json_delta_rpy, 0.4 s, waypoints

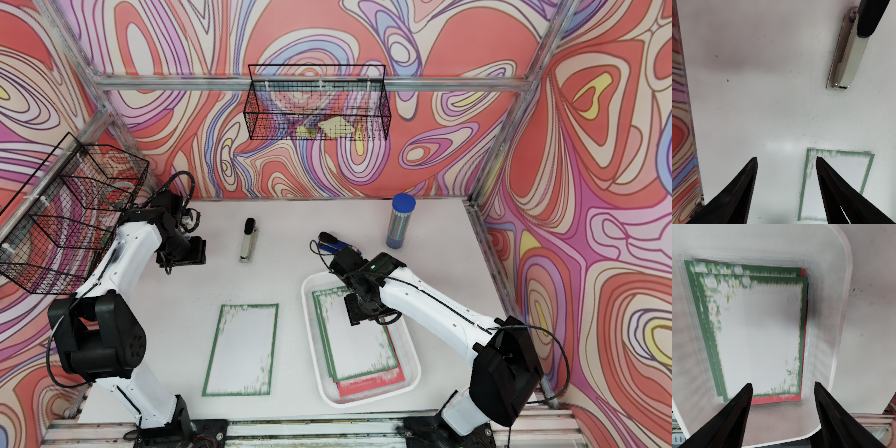R 241 -133 128, 18 -8 -98, 22 -97 12, 65. L 386 338 143, 24 3 -97, 9 -100 -1, 61. Camera -99 -41 883, 64 -1 -77, -1 -100 0

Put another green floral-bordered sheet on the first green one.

{"right": {"position": {"x": 3.4, "y": -4.4, "z": -95.1}, "rotation": {"roll": -1.6, "pitch": 0.1, "yaw": 0.6}, "grip": 0.73}, "left": {"position": {"x": -0.1, "y": 0.0, "z": 0.0}}}
